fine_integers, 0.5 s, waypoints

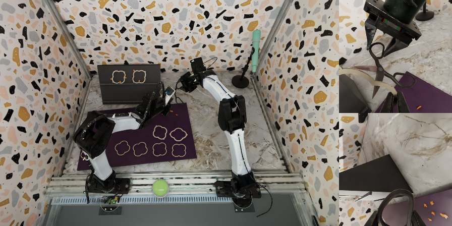R 542 -33 139, 40 58 -71, -52 -50 -70, 39. L 411 20 165, 75 -56 -35, -65 -73 -21, 5. Camera -199 -11 928, 56 4 -82, 3 -100 -2
54168,-3306,13936,-22070,8641,-2230,3876,41082,1958,16512,21867,-10117,16299,485

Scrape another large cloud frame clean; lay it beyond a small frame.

54181,-3231,14236,-22054,8578,-2246,0,40993,1892,16564,21849,-10160,16309,0
